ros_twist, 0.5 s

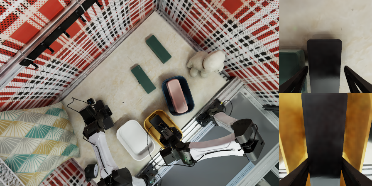R 124 -9 63, 26 -1 -97, -6 -100 -1, 67. L 508 202 28, 26 -9 -96, -29 -96 0, 85. Camera 400 -42 882, 2 -2 -100, -69 -72 0

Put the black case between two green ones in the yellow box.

right_twist: {linear: {x: -0.002, y: -0.001, z: -0.001}, angular: {x: 0.00, y: 0.00, z: 0.00}}
right_gripper: {position: 0.052}
left_twist: {linear: {x: -0.001, y: 0.001, z: 0.001}, angular: {x: 0.00, y: 0.00, z: 0.00}}
left_gripper: {position: 0.086}
